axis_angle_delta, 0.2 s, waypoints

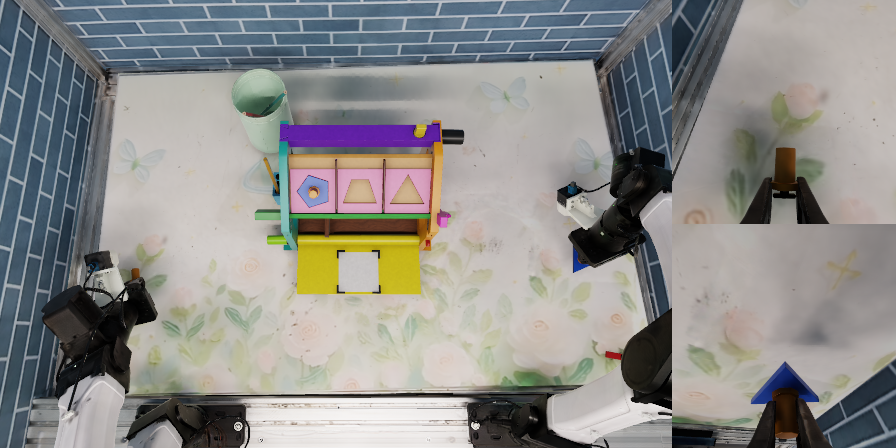R 299 -441 70, -20 -12 -97, 39 -92 3, 13. L 255 421 56, 63 15 -76, 23 -97 0, 18. Camera 154 18 868, 26 2 -97, -1 -100 -2

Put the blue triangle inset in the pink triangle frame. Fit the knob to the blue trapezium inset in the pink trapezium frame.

right position: 1.9 4.7 5.8; rotation: -0.11 -0.14 0.98 14.3; gripper: 0.0
left position: -1.4 -6.2 0.9; rotation: -0.11 -0.07 -0.99 17.9; gripper: 0.0
